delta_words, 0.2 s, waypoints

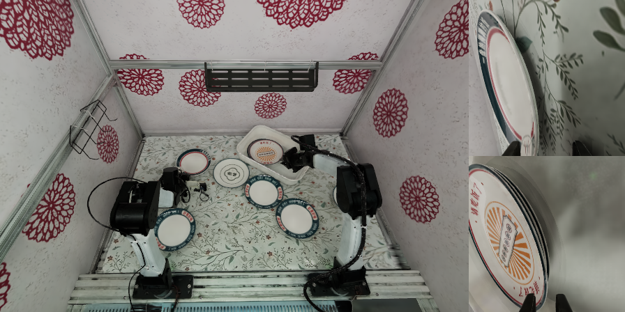R 237 819 649, -42 75 52, 45 66 -60, 13. L -223 856 570, 13 59 79, -8 80 -59, 37. Camera 881, 0 77 64, 100 0 0

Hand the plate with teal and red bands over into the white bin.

R left 39 up 71 near 51 tipaway 4 ccw 11 tipleft 3 open 11 L right 4 up 1 away 28 tipaway 2 open 1
